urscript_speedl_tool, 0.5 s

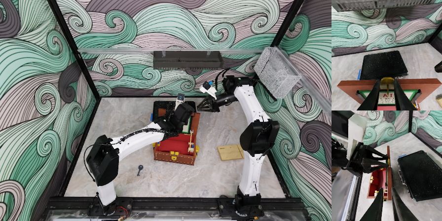R 168 598 532, -88 48 -4, 15 35 93, 19. L 65 621 532, 14 45 88, 98 5 -17, 29. Camera 871, 0 76 65, 100 0 0

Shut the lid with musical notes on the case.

speedl(in_tool([0.000, 0.000, 0.000, 0.00, 0.00, 0.00]), a=5) # right
rq_move(202) # right
speedl(in_tool([-0.001, 0.004, -0.001, 0.00, 0.00, 0.00]), a=5) # left
rq_move(173) # left
